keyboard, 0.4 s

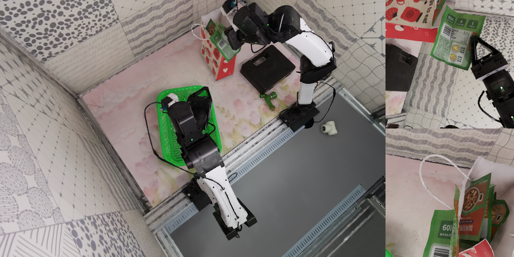R 133 638 577, -46 63 63, 74 -13 67, 3. L 42 606 306, 28 34 90, 2 -94 35, 32. Camera 1033, 1 95 31, 100 -1 0

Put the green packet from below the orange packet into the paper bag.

R> a14 f9 w72 i19 e9 l13 x3
